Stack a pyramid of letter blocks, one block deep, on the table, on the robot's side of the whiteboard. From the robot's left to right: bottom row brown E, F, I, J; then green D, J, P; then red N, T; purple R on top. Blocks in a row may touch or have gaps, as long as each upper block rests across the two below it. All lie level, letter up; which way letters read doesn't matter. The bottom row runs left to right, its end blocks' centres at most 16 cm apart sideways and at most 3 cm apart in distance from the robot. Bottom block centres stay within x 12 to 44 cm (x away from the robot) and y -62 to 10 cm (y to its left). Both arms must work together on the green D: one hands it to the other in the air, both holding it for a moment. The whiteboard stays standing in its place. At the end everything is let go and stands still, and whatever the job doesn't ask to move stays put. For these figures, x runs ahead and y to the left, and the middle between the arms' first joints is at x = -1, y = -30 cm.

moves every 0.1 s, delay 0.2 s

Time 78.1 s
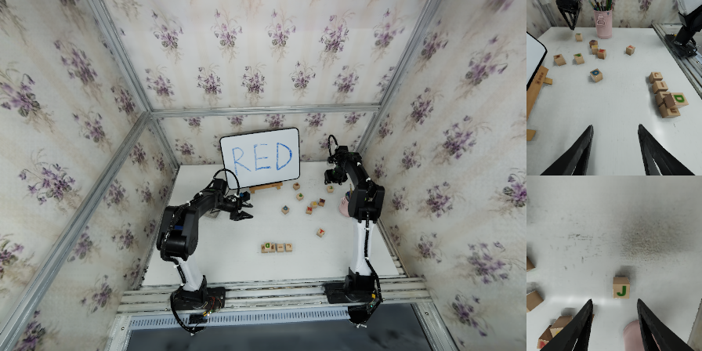C549 R592712420495597524599502511052 L486701366585552503504499400051

hold
R500498500
R500498500
R500498500
R500498500
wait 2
R502507502501501500500
R503513504
R504518505500502500500
R504519504
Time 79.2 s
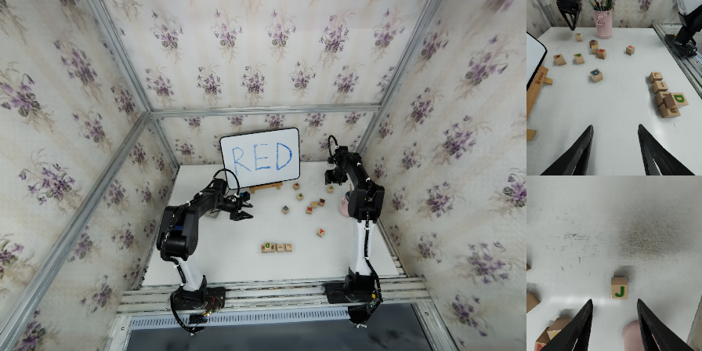C549 R593712420497597524599501510052 L486701366585552503504499400051

R502520502
R501518501
R500516501
R500516500
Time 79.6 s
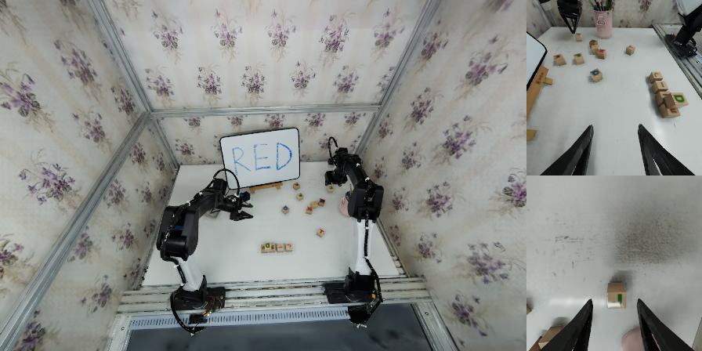C549 R594716421497597524600501509052 L486701366585552503504499400051

R500516500
R500517500
R500514500
R500512500
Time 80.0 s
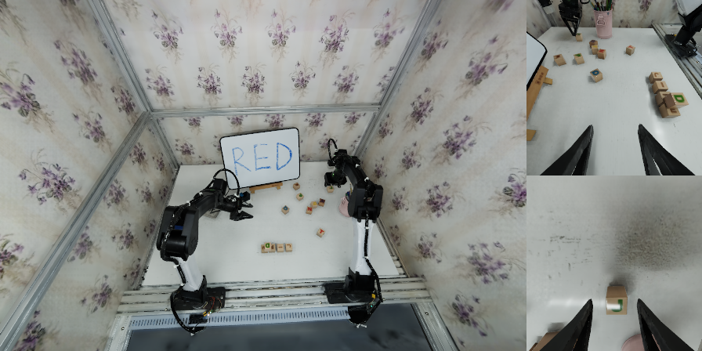C549 R594719421497597524600501509052 L486701366585552503504499400051

R500510499
R500510498
R500510498
R499509498
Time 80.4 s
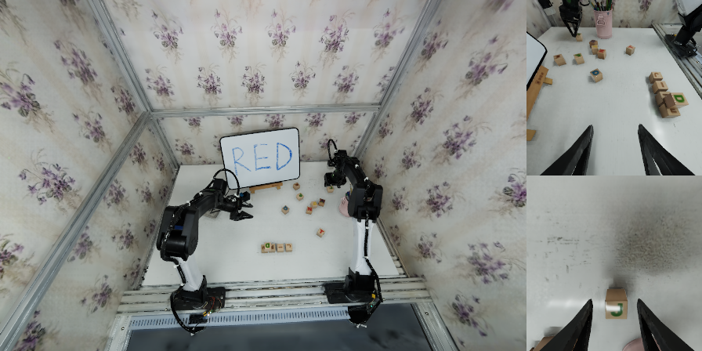C549 R594720422497597525600501509052 L486701366585552503504499400051

R499507498
R500505499
R500502500
R499501500
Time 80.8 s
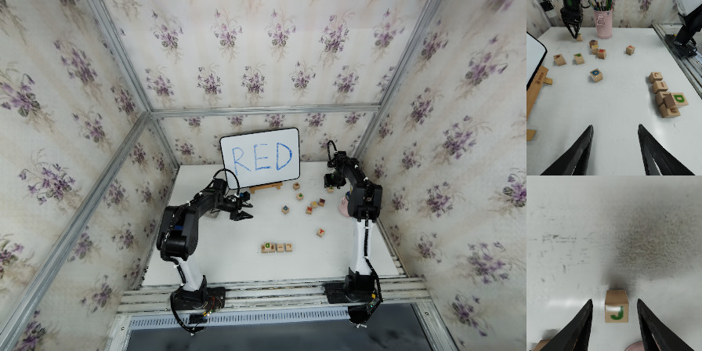C549 R594722421497597524600501509052 L486701366585552503504499400051

hold
hold
hold
hold
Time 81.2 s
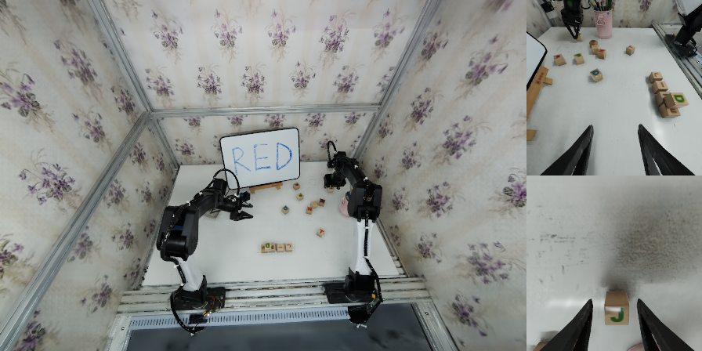C549 R594722421497597524600501509052 L486701366585552503504499400051

R500499500500500500460
R500499500500500500460
R500499500500500500467
R500499500500500500472
R500499500500500500472
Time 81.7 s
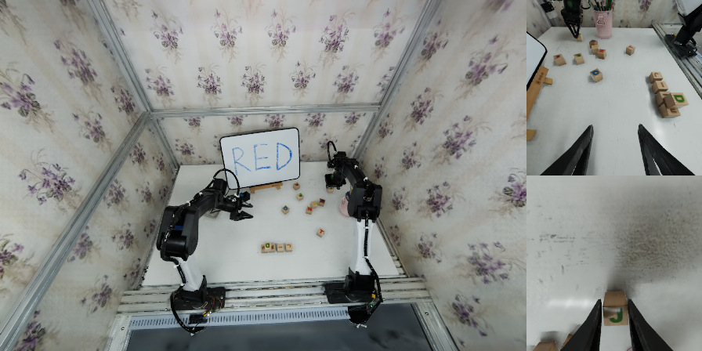C549 R594722421497597524600501509029 L486701366585552503504499400051

R500499500500500500471
R498483499
R496468498500498500490
R478456493499490499490
R461452487499482498490
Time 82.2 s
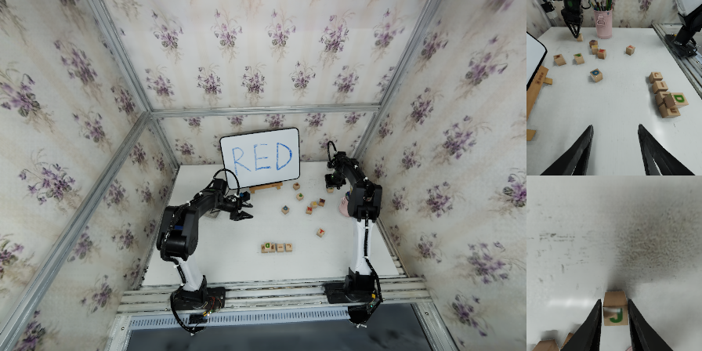C549 R594721421497597523600501508029 L486701366585552503504499400051

R449465479497478498490
R445471476497477499490
R451471478500479499490
R469474483501485500490
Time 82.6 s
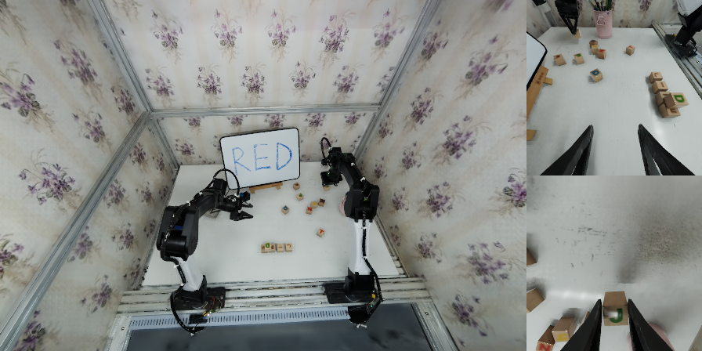C549 R584715418496598519598500522029 L486701366585552503504499400051

R472477481501486500490
R469478479502485501490
R462478474502482501490
R466476483504485502490
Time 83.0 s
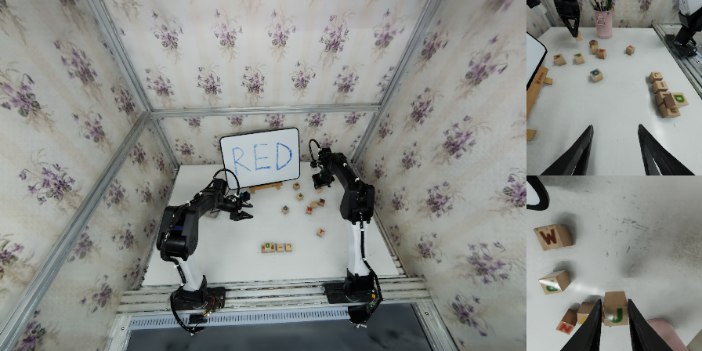C549 R573713412495599515593500537029 L486701366585552503504499400051

R467475483505484502490
R469477479505484503490
R467479471503482503490
R472478479504485503490
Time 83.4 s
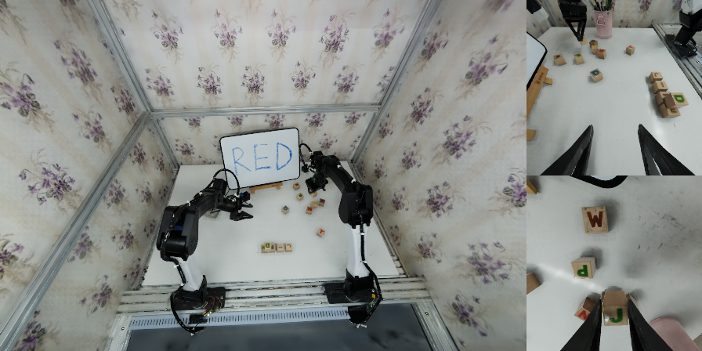C549 R563711404494599511587500550029 L486701366585552503504499400051

R470478479505485504490
R471479475504484504490
R469480467503482504490
R474479475504485504490
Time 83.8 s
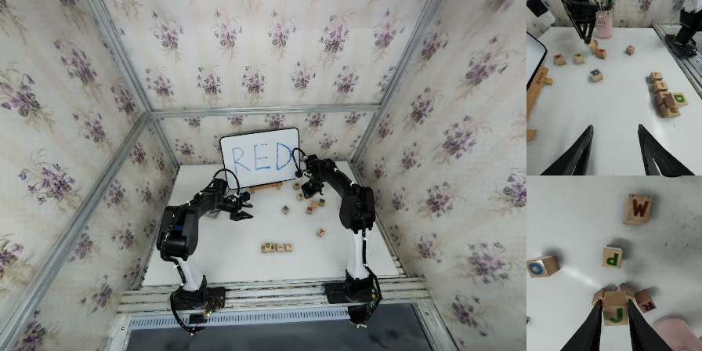C549 R556710395492599509579501561029 L486701366585552503504499400051

R473480474504485505490
R473482472504484505490
R471483466503482504490
R474482473503485505490
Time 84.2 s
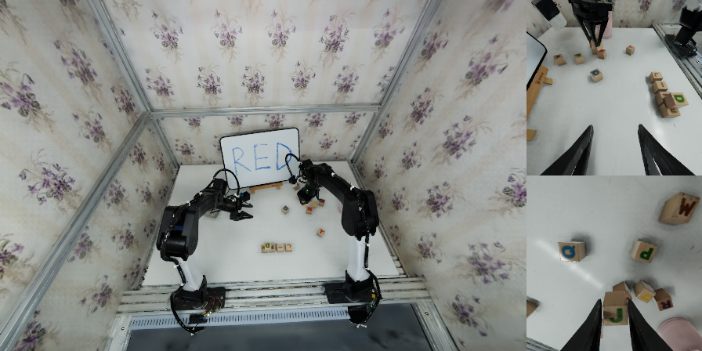C549 R549709386490599507569501572029 L486701366585552503504499400051

R473482474504484505490
R473483471504484505490
R471484464503482505490
R475483472503485505490
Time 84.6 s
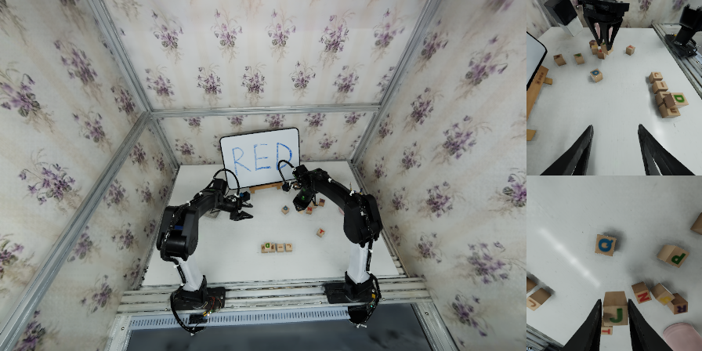C549 R542708376489599506558502581029 L486701366585552503504499400051

R474483472503485506490
R474485470502485506490
R472486463502483506490
R476485470502485506490
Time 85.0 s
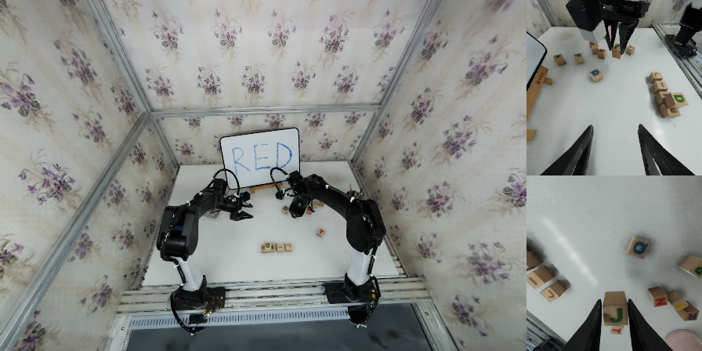C549 R535707367487599504545502589029 L486701366585552503504499400051

R475485469502485506490
R474485469502485506490
R472487463502483506490
R476486469502485506490
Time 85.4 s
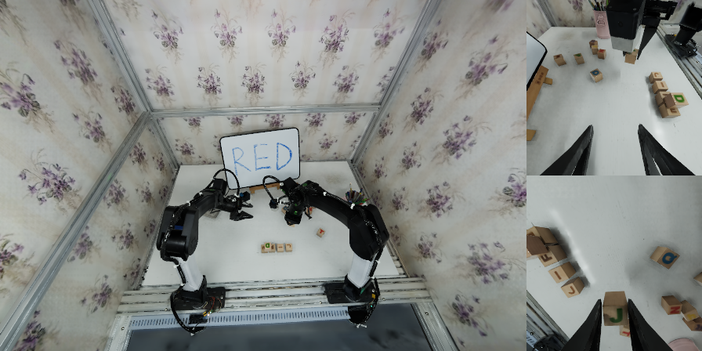C549 R528706357485599503532503595029 L486701366585552503504499400051

R476488469502485507490
R475489468502485507490
R473491465501484507490
R476490470501486507490
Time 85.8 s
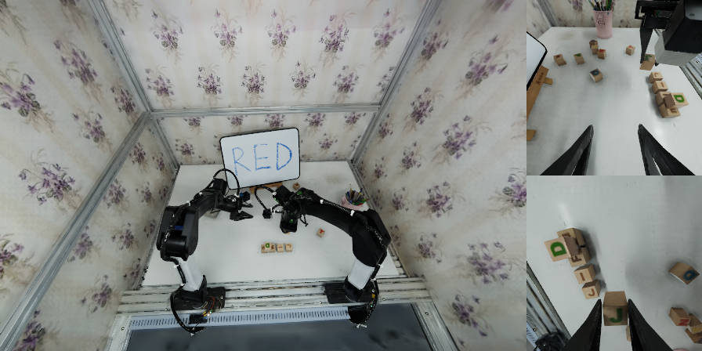C549 R521705347483599501518502598029 L486701366585552503504499400051

R479494476501488507490
R482497480501490507490
R483498482501490506490
R483497484501491506490
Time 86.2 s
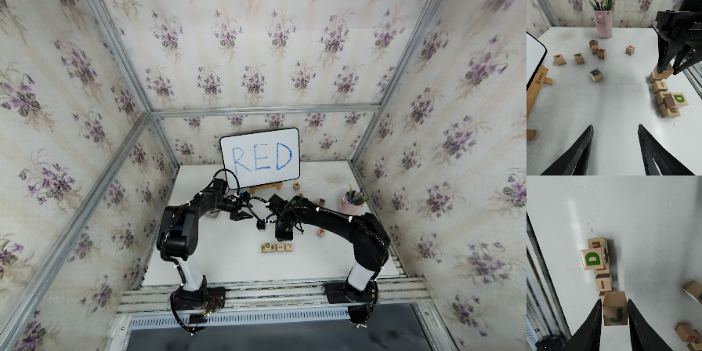C549 R515707338481598499505502600029 L486701366585552503504499400051

R485495487501492506490
R489498491501494505490
R492500493500496505490
R493501494500497504490
